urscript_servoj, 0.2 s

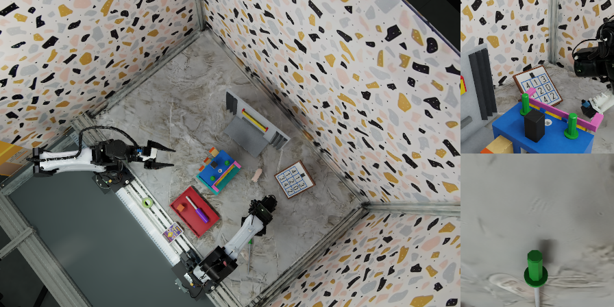R joints 6 112 82 -80 15 -36, 284 -322 77, -28 -28 -92, 70 -71 1, 32. L joints -34 45 41 0 13 0, 236 98 334, 68 -73 -6, -73 -68 0, 47. Camera 289 -169 1508, 10 12 -99, 76 -65 0
servoj([0.0962, 1.9473, 1.4319, -1.3976, 0.2538, -0.6358]) # right
rq_move(166) # right
servoj([-0.5916, 0.7813, 0.7103, -0.0027, 0.2280, -0.0049]) # left
rq_move(126) # left

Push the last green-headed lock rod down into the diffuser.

servoj([0.1010, 1.9504, 1.4316, -1.4155, 0.2599, -0.6370]) # right
rq_move(163) # right
rq_move(124) # left
